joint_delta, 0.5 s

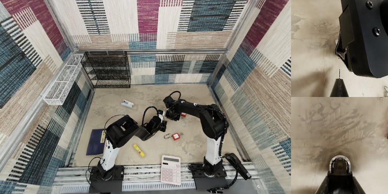R joints 29 114 76 -42 10 49, 362 -143 27, 21 -8 -97, -37 -93 0, 32. L joints -50 119 50 41 0 -27, 319 -86 37, 55 -68 -48, -54 -73 41, 1. Camera -118 64 884, 63 0 -77, -3 -100 -2

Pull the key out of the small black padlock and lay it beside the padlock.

R509517484553529485487 L503547503556491523499
